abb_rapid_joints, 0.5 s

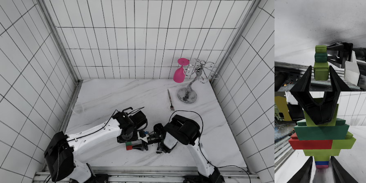R joints 44 134 40 82 -55 -8, 195 84 38, -19 98 -11, 98 19 -3, 46. L joints -52 86 67 -67 -9 -62, 190 105 132, 17 3 -98, 18 -98 0, 41. Camera -119 47 893, 64 1 -76, 1 -100 0
T_ROB_R: MoveAbsJ [43.5,133.7,40.0,82.2,-55.4,-7.6], vmax, fine, tool0;
T_ROB_R: g_MoveTo 45.8;
T_ROB_L: MoveAbsJ [-52.1,86.2,67.4,-66.9,-9.4,-62.1], vmax, fine, tool0;
T_ROB_L: g_MoveTo 40.8;

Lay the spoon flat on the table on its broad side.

T_ROB_R: MoveAbsJ [43.5,133.8,40.2,83.1,-55.4,-7.6], vmax, fine, tool0;
T_ROB_R: g_MoveTo 45.9;
T_ROB_L: MoveAbsJ [-51.7,86.9,71.3,-70.9,-8.2,-61.9], vmax, fine, tool0;
T_ROB_L: g_MoveTo 40.1;
